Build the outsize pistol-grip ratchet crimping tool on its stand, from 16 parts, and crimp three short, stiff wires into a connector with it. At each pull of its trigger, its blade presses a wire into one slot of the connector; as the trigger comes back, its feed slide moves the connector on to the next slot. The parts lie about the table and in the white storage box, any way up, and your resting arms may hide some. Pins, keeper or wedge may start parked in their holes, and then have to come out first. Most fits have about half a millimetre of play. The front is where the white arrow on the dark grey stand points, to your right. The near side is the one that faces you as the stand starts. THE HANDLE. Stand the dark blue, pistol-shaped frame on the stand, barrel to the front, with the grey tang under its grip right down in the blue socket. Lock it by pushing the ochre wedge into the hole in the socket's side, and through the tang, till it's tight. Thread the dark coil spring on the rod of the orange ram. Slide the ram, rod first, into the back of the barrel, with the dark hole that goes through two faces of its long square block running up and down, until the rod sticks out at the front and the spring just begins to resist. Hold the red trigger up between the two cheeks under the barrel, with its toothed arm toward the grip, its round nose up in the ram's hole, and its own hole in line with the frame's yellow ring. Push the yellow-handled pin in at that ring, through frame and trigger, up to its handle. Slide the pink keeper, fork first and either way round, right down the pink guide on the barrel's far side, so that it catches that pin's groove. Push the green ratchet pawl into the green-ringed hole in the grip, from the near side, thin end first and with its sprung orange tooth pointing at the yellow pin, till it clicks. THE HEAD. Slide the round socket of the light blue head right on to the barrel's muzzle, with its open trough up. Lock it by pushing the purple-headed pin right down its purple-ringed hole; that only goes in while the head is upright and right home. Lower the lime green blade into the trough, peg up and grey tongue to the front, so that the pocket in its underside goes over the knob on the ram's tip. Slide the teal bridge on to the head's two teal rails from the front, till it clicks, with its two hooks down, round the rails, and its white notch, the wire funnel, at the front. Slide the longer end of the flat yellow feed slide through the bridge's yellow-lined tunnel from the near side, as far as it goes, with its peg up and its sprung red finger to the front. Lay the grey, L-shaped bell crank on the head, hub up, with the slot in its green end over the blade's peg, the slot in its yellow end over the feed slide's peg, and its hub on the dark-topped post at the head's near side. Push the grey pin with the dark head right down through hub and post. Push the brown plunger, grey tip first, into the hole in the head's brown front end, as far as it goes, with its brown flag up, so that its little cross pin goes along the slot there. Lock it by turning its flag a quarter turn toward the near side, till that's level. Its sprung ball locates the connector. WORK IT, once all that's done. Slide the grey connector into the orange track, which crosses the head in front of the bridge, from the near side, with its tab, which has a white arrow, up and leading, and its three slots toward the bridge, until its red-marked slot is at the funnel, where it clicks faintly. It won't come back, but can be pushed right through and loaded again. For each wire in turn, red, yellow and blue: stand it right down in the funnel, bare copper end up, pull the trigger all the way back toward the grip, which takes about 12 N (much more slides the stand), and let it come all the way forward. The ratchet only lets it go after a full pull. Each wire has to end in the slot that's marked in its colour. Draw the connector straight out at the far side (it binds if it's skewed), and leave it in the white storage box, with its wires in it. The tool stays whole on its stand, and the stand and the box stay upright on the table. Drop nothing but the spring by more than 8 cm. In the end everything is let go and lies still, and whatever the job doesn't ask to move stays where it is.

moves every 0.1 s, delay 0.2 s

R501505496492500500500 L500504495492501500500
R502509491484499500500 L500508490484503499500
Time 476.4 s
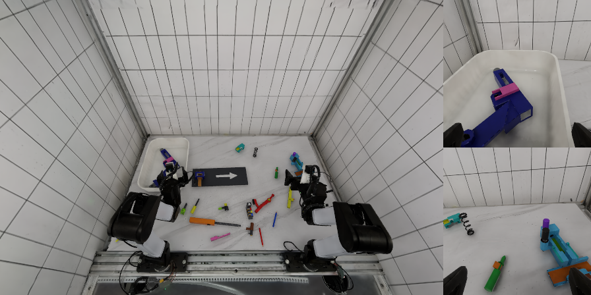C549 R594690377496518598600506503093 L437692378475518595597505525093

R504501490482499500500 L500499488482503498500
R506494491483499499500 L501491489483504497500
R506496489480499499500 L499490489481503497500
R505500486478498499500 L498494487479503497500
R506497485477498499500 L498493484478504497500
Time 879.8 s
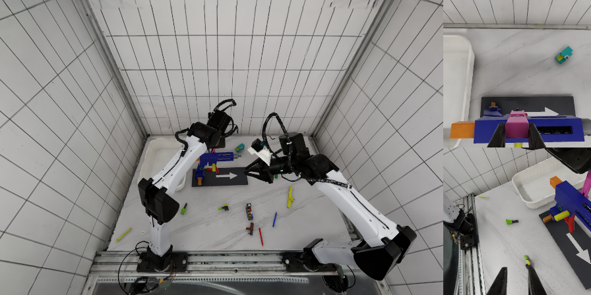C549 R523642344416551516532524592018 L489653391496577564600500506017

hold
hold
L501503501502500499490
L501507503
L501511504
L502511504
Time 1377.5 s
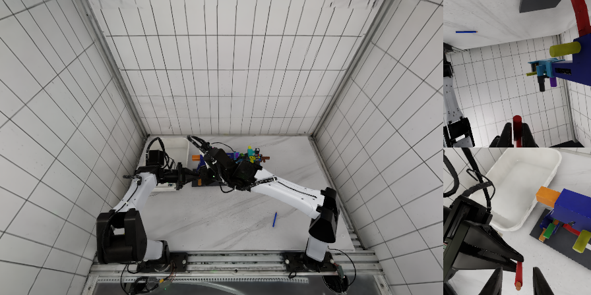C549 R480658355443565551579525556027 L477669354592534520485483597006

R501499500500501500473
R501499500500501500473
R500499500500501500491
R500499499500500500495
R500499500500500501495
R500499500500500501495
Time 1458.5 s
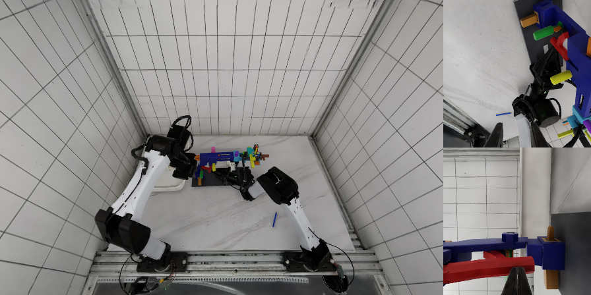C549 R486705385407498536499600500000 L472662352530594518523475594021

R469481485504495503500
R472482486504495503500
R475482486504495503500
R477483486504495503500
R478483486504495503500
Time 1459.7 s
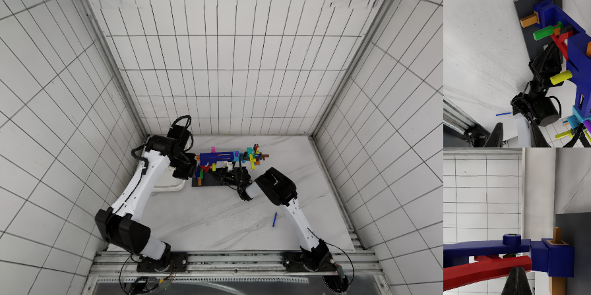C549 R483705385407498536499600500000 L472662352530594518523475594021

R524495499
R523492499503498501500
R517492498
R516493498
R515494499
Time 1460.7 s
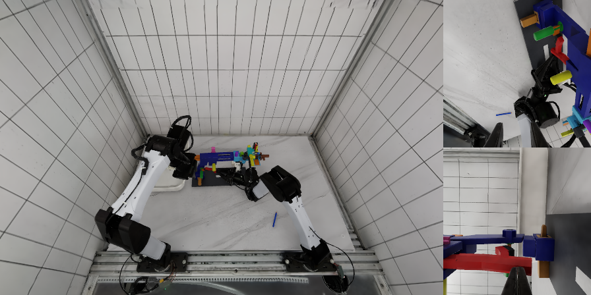C549 R494706386407497536498600502000 L472662352530594518523475594021

R513497495498500499500
R512497496
R510497498
R508496499
R508496499
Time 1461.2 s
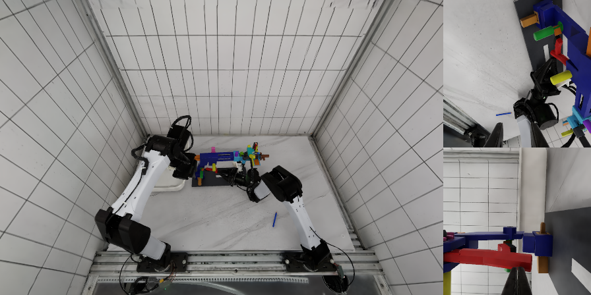C549 R496706385407498536498600502000 L472662352530594518523475594021

R508496499
R508496499
R506496500
R503496500
R500495500
R499495500
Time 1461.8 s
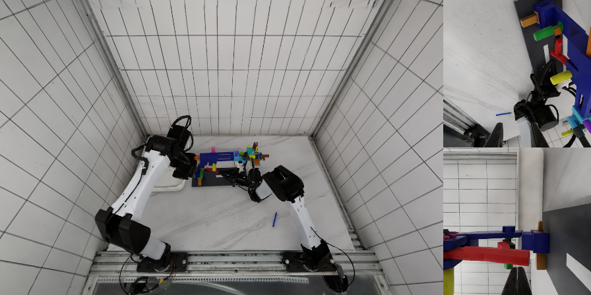C549 R498707385407500536500600500000 L472662352530594518523475594021

R499495500
R499495500
R499495500
R499495500
R499496500
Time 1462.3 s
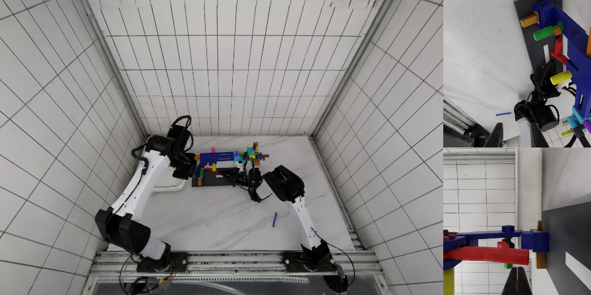C549 R498707385407500536500600499000 L472662352530594518523475594021

R499497500
R499498500
R500497500
R500498500
R500498500
R499498500
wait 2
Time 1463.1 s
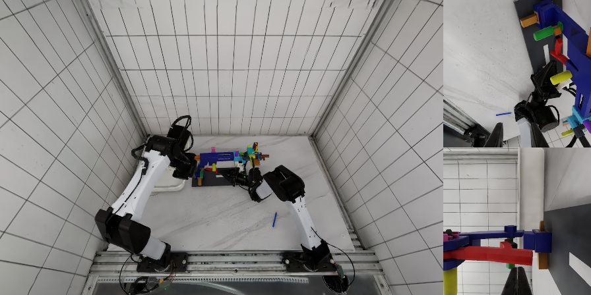C549 R498706385407499536499600500000 L472662352530594518523475594021

hold
R506496491501500500500
R513493481502500501500
R518494475 L513507498503507502500
R518496475501499500500 L527514496506514505500
R513498483 L527514495506515505500
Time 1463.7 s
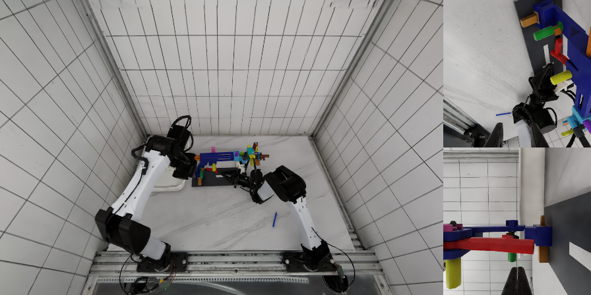C549 R501705380407499536499600500000 L472662352530594518523475594021

R522495485499501498500 L528513495507516505500
R531491485499503497500 L525512496507515505500
R538490484498504496500 L528516494507516506500
R540490486497505494500 L531517492506518506500
R540495486495504493500 L531519493506518507500
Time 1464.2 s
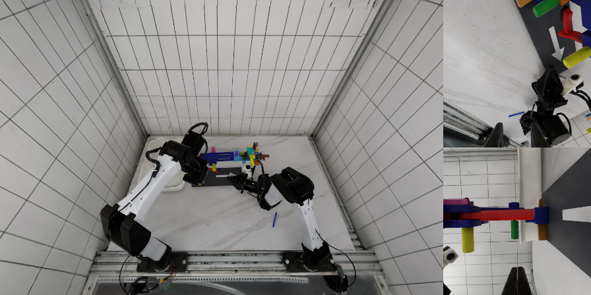C549 R513701372408503539502600497000 L486669347528595515546473585021

R539501486492504491500 L530520495506517507500
R539505487490504490500 L531522494506517507500
R540508486488505489500 L531522494506518507500
R538511486487504489500 L529521494506517507500
R536511487486505489500 L531522493506518507505
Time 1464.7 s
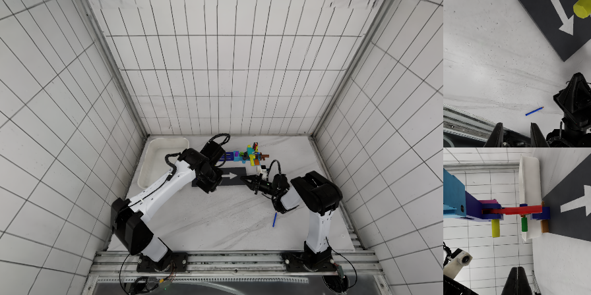C549 R528694369411510545507599493000 L498675343526596514564472572021

R534511488486504489500 L533524492506519508505
R528514488486503491500 L529521493505517507500
R528514490486503491500 L530521493506518507500
R527516490485504491500 L532519494506519506500
R524516490486503492500 L529515496507518505500
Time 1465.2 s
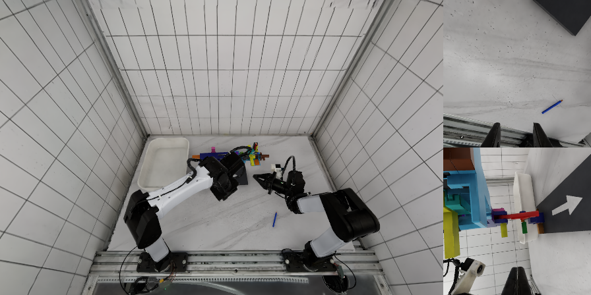C549 R541688367417519552514598487000 L510683338521597511580476555026

R523511492487503492500 L533515495507519505500
R523509495487504492500 L535514494508520505500
R520506497488503493500 L533512495507518505500
R521500501489504493500 L534514494507519505505
R523500503488505492500 L535516494507519506505
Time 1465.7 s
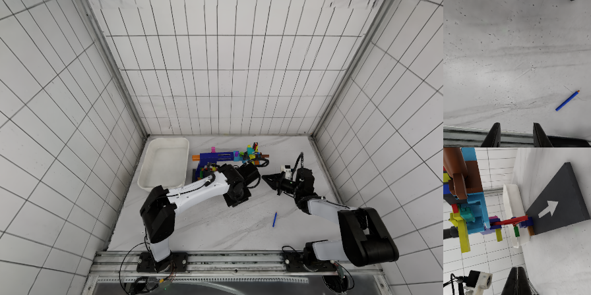C549 R551685366423530556520595477000 L522691333517598510592481533026

R521501502488505493500 L531513496507517505500
R523498506487507492500 L533516493507519505500
R525498509485509490500 L533516492507520506500
R524498510486508491500 L531514494507518505500
R523496515487509490500 L530515493506518505500
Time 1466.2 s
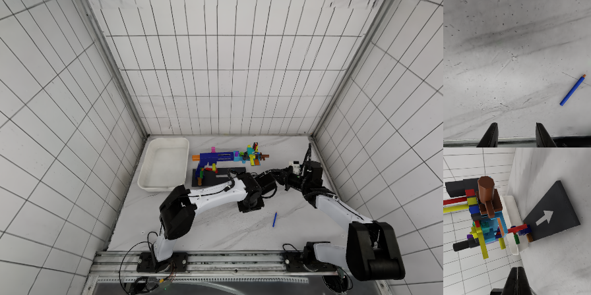C549 R559679370430539559524592468000 L535697330513599511598485512030

R522497519486510489500 L526515493506518506500
R522494525486512488500 L528515493506518507500
R518503518488509490500 L518512494505514506500
R511505518489507492500 L516513493504514507500
R505504521489506493500 L515513492504515508500
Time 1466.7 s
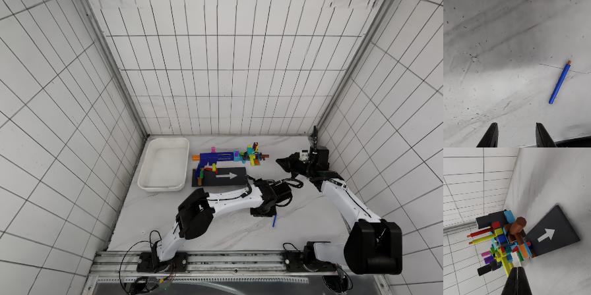C549 R566668380442549565529587460000 L548703327513598513599489491030

R501496528491505494500 L520514493505516507500
R500494526493505495500 L517515492505515507500
R499503514493503496500 L514514490504513507500
R500513504492503498500 L514511493504511506500
R501518500492502498500 L513510496504509505500
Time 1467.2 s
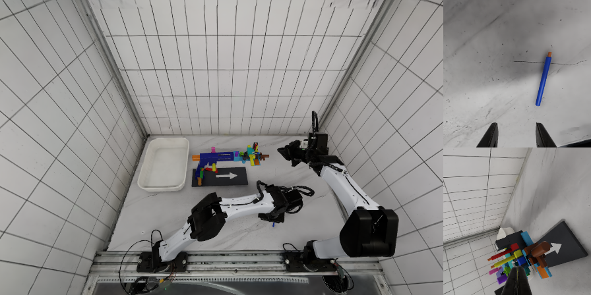C549 R567661389448554567532584457000 L555708324510599513597494475030

R500516500493501499500 L510510496504508505500
R499515501493501499500 L506509496503507505500
R499515501494501499500 L505508496503506504500
R499512501495500499500 L505507496503505504500
R500505501 L506508496503505504500
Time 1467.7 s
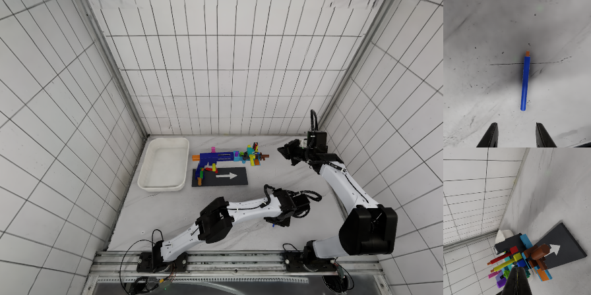C549 R568665389450558565532582452000 L561710323509599514594496468030

L507508496503505504500
R500498501 L504509496503505504500
L500507497502504504500
L498506498502503503500
L498504499502503503500
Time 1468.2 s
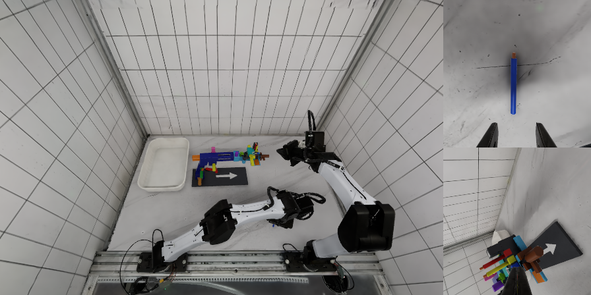C549 R568666389450559564532581450000 L563711322509598515594497465030

L499505499502502503500
L498505499502502503500
L499504499502502502500
L499503498
L499502499
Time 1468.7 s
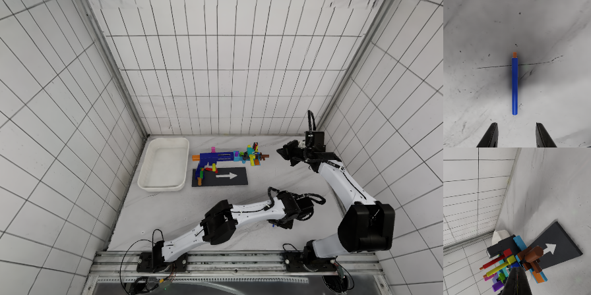C549 R568666389450559564532581451000 L563712322508598516593498463030

L499502500
L499502500
L499502500
L499502500
L499502500
